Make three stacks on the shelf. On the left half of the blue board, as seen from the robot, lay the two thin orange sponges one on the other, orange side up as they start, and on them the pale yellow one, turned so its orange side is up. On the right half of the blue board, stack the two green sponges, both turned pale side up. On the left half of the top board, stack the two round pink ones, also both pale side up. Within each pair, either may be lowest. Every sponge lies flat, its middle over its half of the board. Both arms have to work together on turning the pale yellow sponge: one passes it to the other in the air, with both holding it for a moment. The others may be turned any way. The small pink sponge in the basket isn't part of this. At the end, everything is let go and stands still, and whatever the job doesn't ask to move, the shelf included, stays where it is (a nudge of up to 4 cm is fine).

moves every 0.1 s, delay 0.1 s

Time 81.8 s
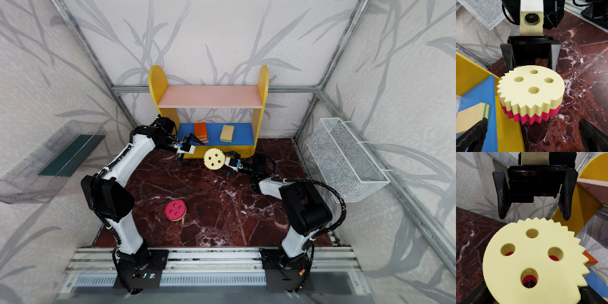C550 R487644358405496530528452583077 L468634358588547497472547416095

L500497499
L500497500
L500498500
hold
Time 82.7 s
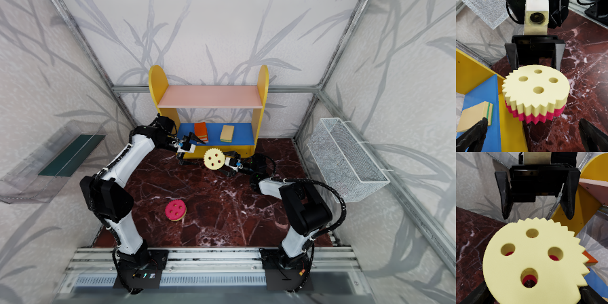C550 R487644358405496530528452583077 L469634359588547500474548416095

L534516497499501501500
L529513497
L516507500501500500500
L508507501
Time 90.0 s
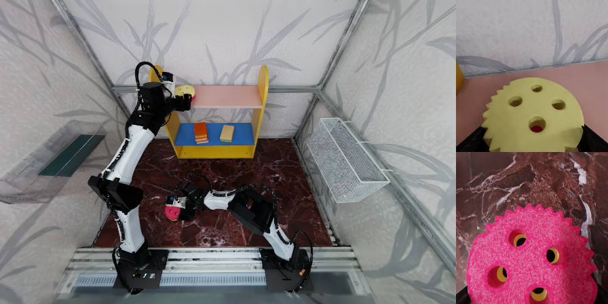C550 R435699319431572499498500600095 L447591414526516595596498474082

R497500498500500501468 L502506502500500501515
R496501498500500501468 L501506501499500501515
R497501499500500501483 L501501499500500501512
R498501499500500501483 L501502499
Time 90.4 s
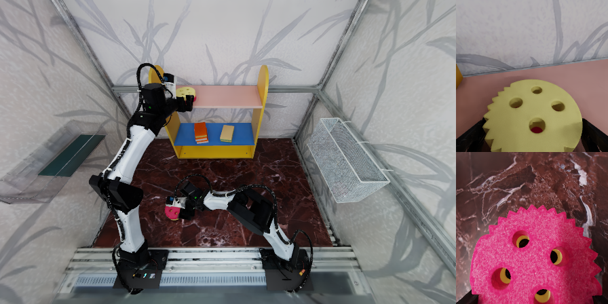C550 R434699319430572499498500600081 L447592415526516595596498474095

R499500499500500501483 L501502499
L501502499
L501502499
L501502499
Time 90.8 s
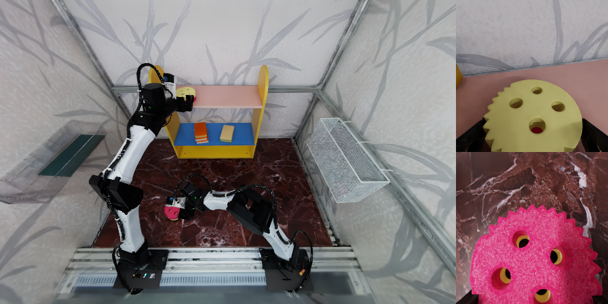C550 R434699319430571499498499600081 L447592415526516595596498474095

L501502499
R501502499 L501502498
R501502499 L501502498
R501502499 L501502498
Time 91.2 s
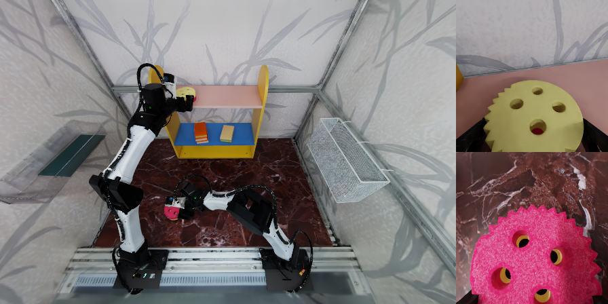C550 R433698319429571499498499600081 L447592415526515595597499474095

R502502499 L500502498
R501502499 L499502498
R502502499 L499502498
R505498497498500497490 L500501497
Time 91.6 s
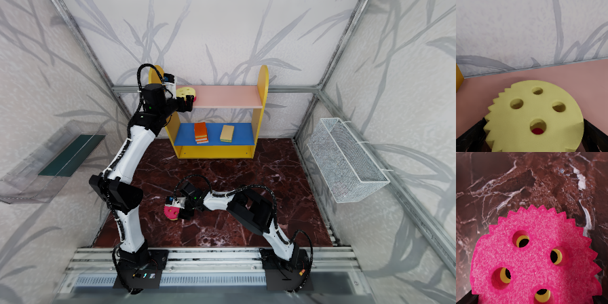C550 R433698319429571499498499600081 L447592415526515595597499474095

R508494495497500495490 L500500496
R501466503502498503490 L498499491
R492438512507496511490 L496498486
R493416535517495523490 L494492478
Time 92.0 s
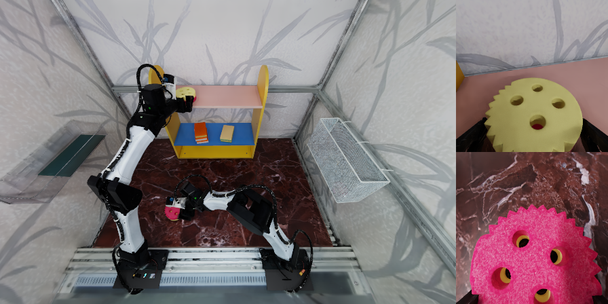C550 R434699318431572498498500600081 L447593414526516595597499474095

R494399554526494534490 L494484474500500499500
R510399571534495538490 L498481463498503492500
R524409573538496537490 L501479454496506485500
R536418563543496533490 L509495445487511473500
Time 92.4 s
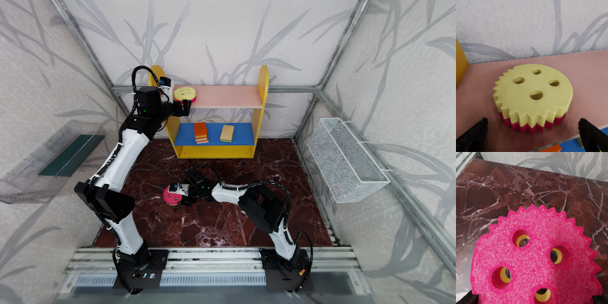C550 R436679335415552510499480598081 L445594405526522594596496474095

R541416554547495531490 L517510442480515464500
R549410542552496529490 L523531440470516457500
R555403536556497528490 L523545441462515455500
R558411526553500523490 L522550439457512454500
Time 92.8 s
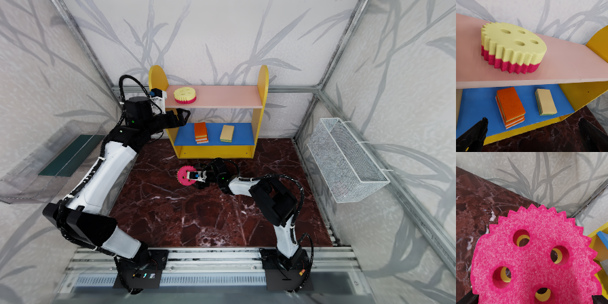C550 R452666354406524525509447585081 L448602386544533584587459470095

R559422520548502517490 L522547435455511455500
R545442509536502511490 L521540432454509456500
R531456503525502507490 L520533431453507457500
R515467498517500505490 L517528445453506460500
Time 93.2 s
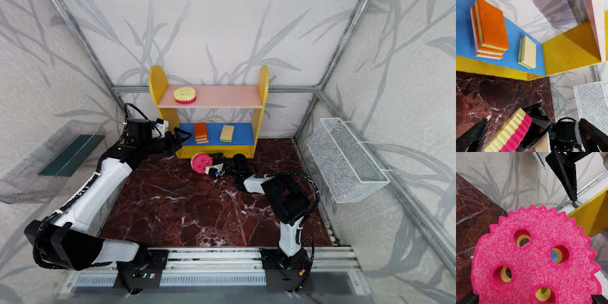C550 R470652363406501534521423560081 L452622366565547560559420498095

R506473495512499503490 L515525458452505463500
R505476497509500503490 L510520479460503470500
R504478497507500502490 L506518491466502476500
R504479498506500502490 L504511499478502484500
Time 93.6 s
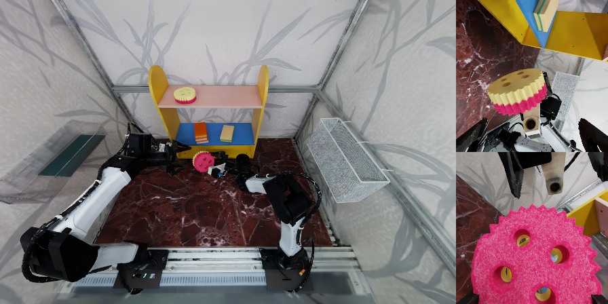C550 R471650362406497533522419554081 L455633353580546539532413538095

R504480498506500502490 L503505501487502490500
R503482498505500502490 L503499500495502494500
R503488499504501501490 L503496500498502496500
R502495501 L502497501500502496500
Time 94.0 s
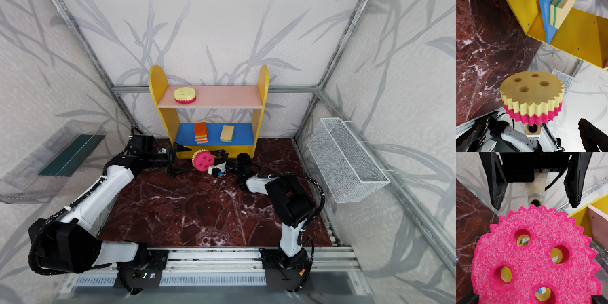C550 R472645361405494532523417551080 L455636353583544533524417551095

R502501502 L502497502500502497500
R501503502 L502496502501502497500
R501503502 L501496503502502498500
R500503501 L501496504
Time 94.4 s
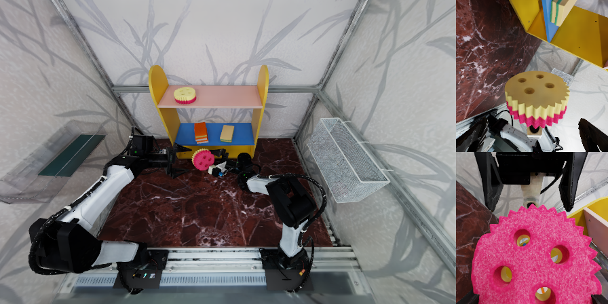C550 R472644361406493532523416549080 L455636352585543531523418552095

R500503501 L500497504
R500502501 L500496503
R500502501 L500495502
R500502501 L500495501
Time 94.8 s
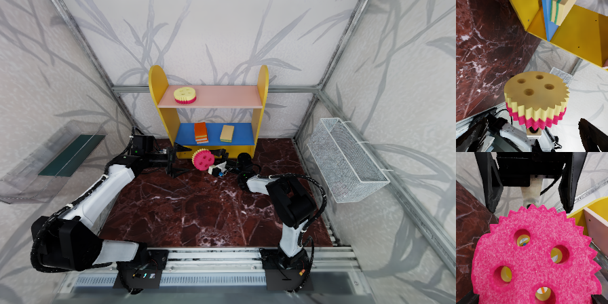C550 R472644361406493532523416549080 L455636353585542530522418552095

R500502500 L500496501
R500502501 L500497501
R500502501 L500498501
hold
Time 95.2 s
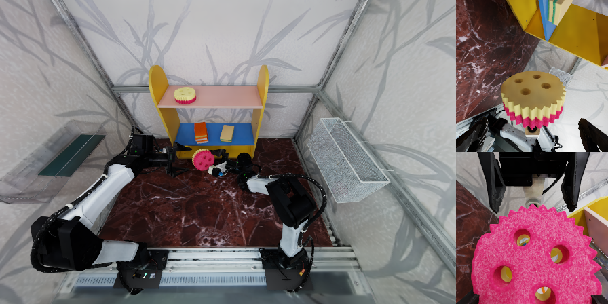C550 R472644361406493532523416549080 L455635353585542531523417550095

hold
hold
hold
L504500505501498500500
L509500511502497499500
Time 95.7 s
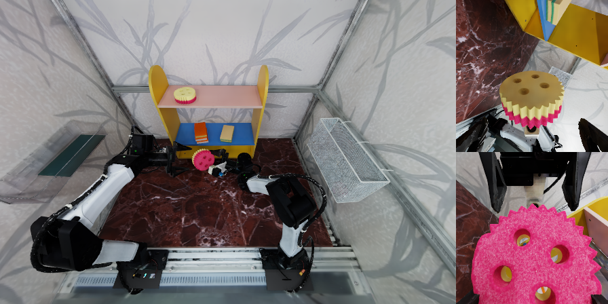C550 R472644361406493532523416549080 L455635353585542531523416550095

L520506513501497499500
L530514513
L531520508497499500500
L525523506496499501500
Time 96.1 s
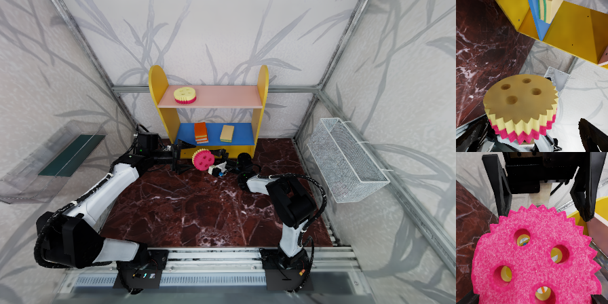C550 R472644361406493532523416549080 L462635356586539532522414547095

L513519504496498501500
R498501499 L507515503497498501500
R498501498 L502511501497498501500
R498501498 L502511500497498501500
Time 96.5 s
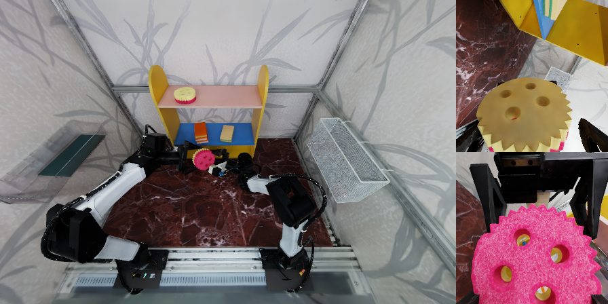C550 R472644362406493533523416549080 L466637357586540531522415548095

L502511500497498501468
L503511500498498501468
R499502498 L503506500499499501483
R498501497 L502503500500499500488
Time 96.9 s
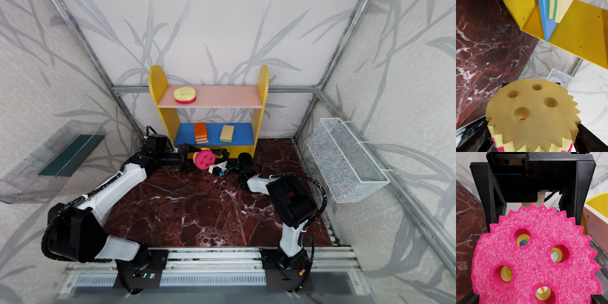C550 R473644363406493535524416549080 L466639357586541531522416550077

R498500497 L502503500500500500488
R498500497 L502503500500500500488
R498499497 L502502500
R498499497 L502502500
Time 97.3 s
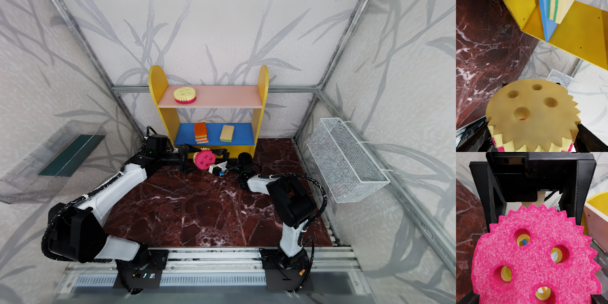C550 R473645363406494535524416549080 L466640357586541532522416550077

R498499497 L502502499
R498498497 L501501499
R498498497 L501501499
R498497497
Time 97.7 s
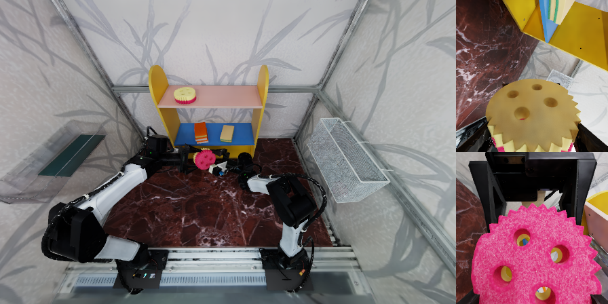C550 R473645363406494535524416549080 L466640357585541532521416550077

R498497497
R498498497
R498498497
R499498497500498501517
R499498497500498501517
R499498497500498501512
R504501504 L497500501
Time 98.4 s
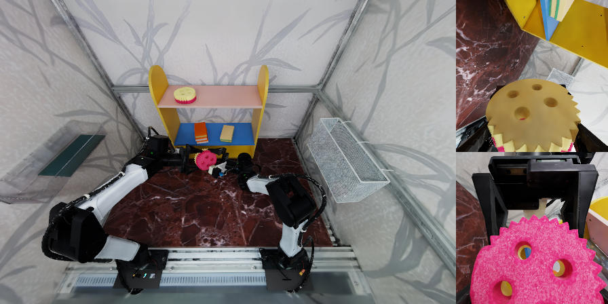C550 R472644361405493531523416550095 L468640357586541531522416550077

R509502505500503500500 L495499501
R512501503500502500500 L496499500499500501490
R526502495 L491498498501500502490
R541502490501501500500 L485497498504500504490
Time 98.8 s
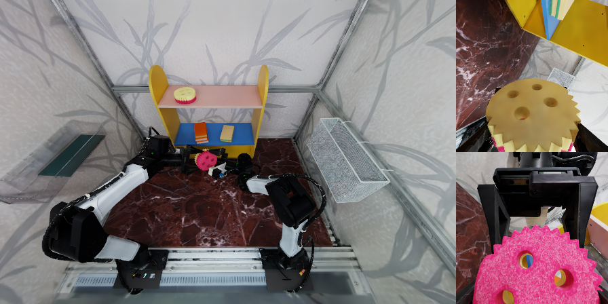C550 R472644359404492528522416550095 L468641356586541530523416549077

R555501480500503499500 L478485509517498510490
R560496471501503500500 L472473521530496516490
R549492468502503500500 L472456530543496523490
R538491471503503501500 L474441536552496528490
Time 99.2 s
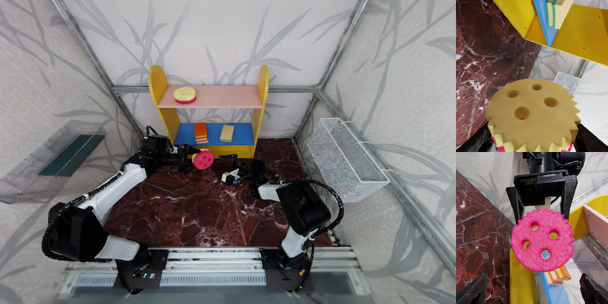C550 R488648352405495530521417552095 L464641360581545537531413537077

R522493484502503501500 L473430537556495532490
R513497494501503500500 L472428536557493536490
R508497502500504500500 L469423532556491539489
R507498504500504500500 L467418529556489541489
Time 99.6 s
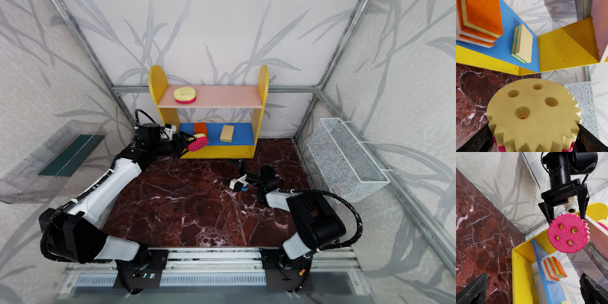C550 R493646345404494529521416551095 L458625372567541561557418493075

R507497504500505500500 L464410523554486543489
R507498504500505500500 L461405517553483544490
R506498504500504500500 L460401510548482542490
R504500505499503500500 L461400504544481539490
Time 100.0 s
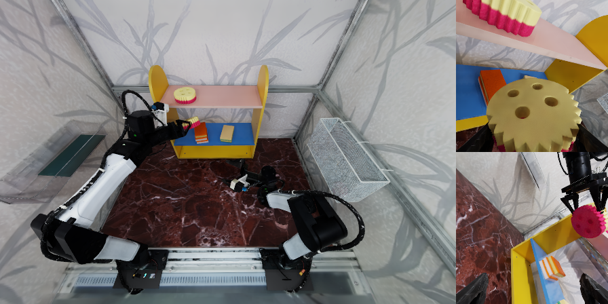C550 R494645344405493529522416550095 L450605380547528584584458467075

R502502505 L468413512534484529490
R501502503 L476432522525487519490
R500502502 L483462530514491511490
L488489532506493506490
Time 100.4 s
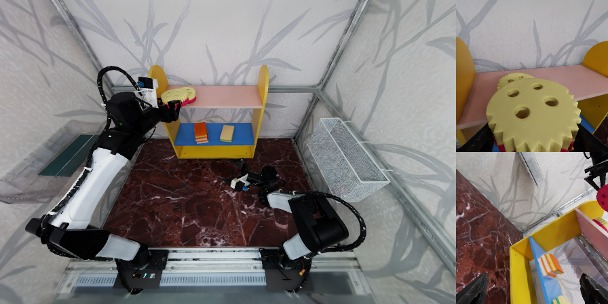C550 R495645345405493532523416550095 L444579385532506594595493468075

L488499521501494504490
L488492508502495501490
L489483499504496500490
L489480495504497499490
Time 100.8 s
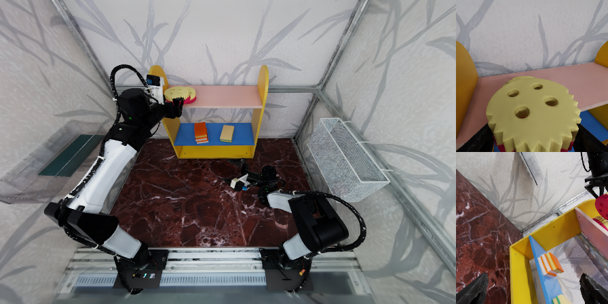C550 R495645346405493532523416550095 L444582393529508595596498471075

L489482495504497499490
L489482495504497499490
L490486496503497499490
L493489496
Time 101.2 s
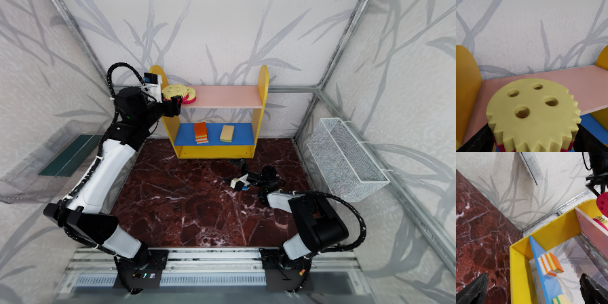C550 R495645346405493532523416550095 L443580393528506596596499472075

L497492496
L499495496
L499496496
L500497497
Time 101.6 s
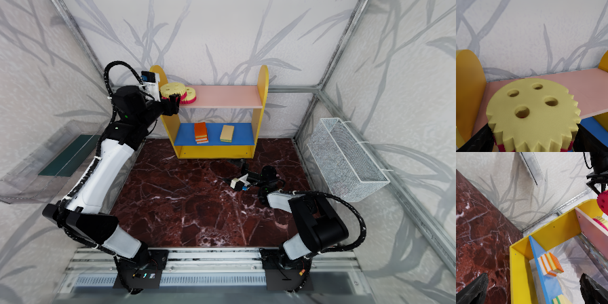C550 R495645346405493532523416550095 L442578393526505596596499474074

L500498497
hold
hold
L501503501
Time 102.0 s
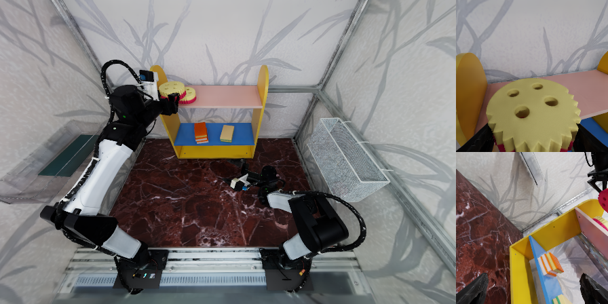C550 R495645346405493532523416550095 L441577392526504596596499474074

L501503501
L501503501
L501503501
L501503501
L501503501
L501503501
L502504506
L503505511
L506507524498500501490
L510511536
L512516547497500501490
L513522550495500501490
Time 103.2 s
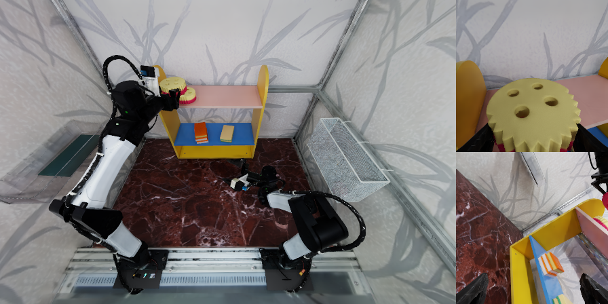C550 R495646346405494532523417550095 L443575397526502596596499474074

L512519545497500501490
L510515537500500500490
L507519525
L505521518499500500490
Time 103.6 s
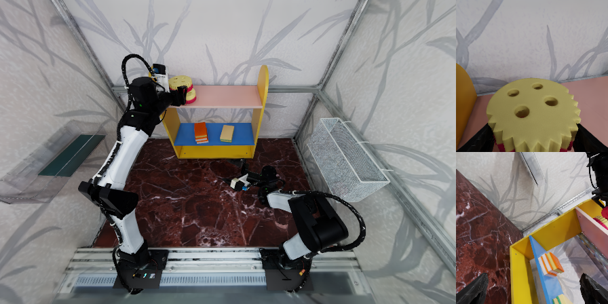C550 R495646346405494532523417550095 L446579409526503596596499474074

L504518514
L504518513498500501490
L504516511498500501523
L503514509499500501523
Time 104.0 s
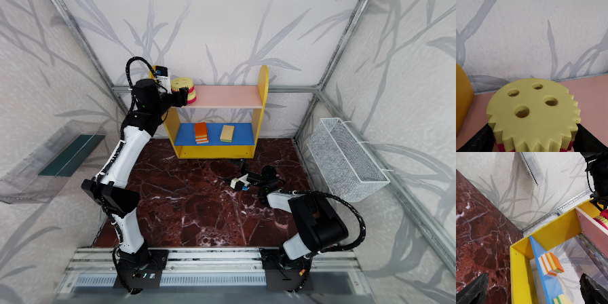C550 R495646346405494532523417550095 L446581411526504596596499474077

L503514509499500500515
L503513509
L502511504
L501508499499501501500
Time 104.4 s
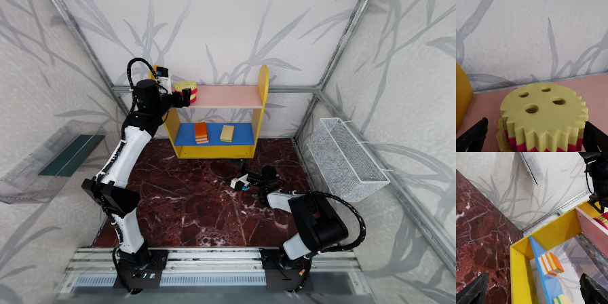C550 R495646346405494532523417550095 L446582411526504596596499474095

L498504490
L496492479500500500500
L491478464
L489471455
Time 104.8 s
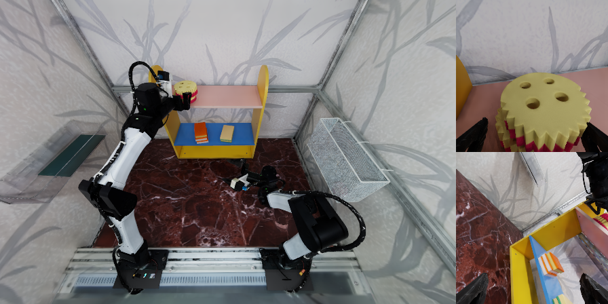C550 R495646346405493532523416550095 L446585409526507596596499474095

L486476444
L484484438502500500500
L487497448
L490503463499501500500
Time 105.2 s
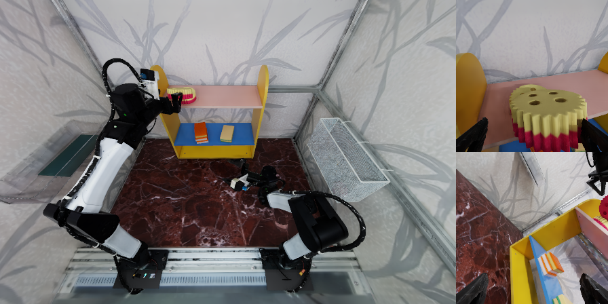C550 R495645346405493532523416550095 L441576390526504596596499474095

L496506485
L499511500
L501514507
L501513507
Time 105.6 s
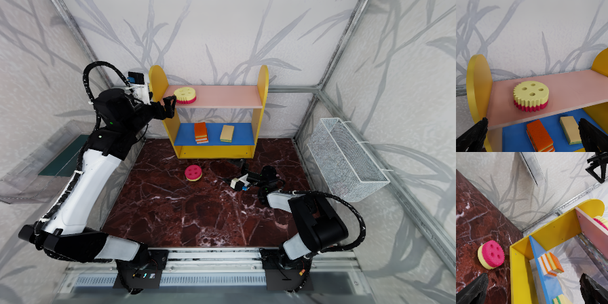C550 R495645346405493532523416550095 L438574382526503596596499474095

L501513507
L501513507
L501511506
L501507505
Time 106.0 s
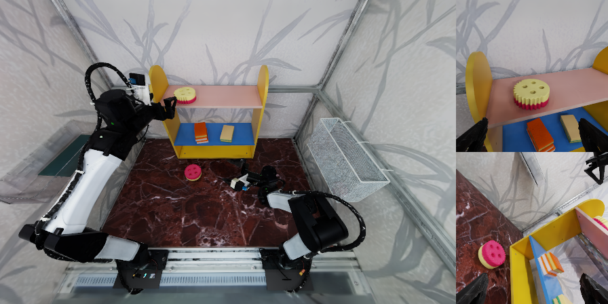C550 R495645346405493532523416550095 L438575382526504596597499474095

L502505505
L502504504
L502502502
hold
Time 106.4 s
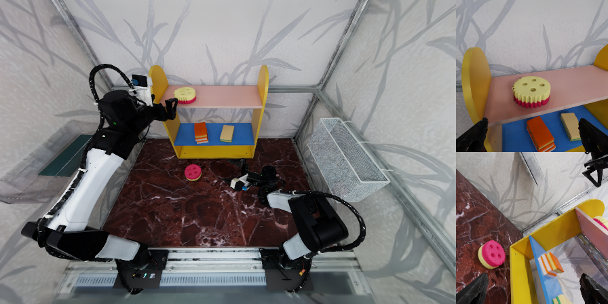C550 R495645346405493532523416550095 L439578383526506596596499474095

L500498499
L500498499
L500498499
L500498499
L500498499
L500498499
L500498499
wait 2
R495515510486504498500
R490530521472507496500
R475547530455511491500
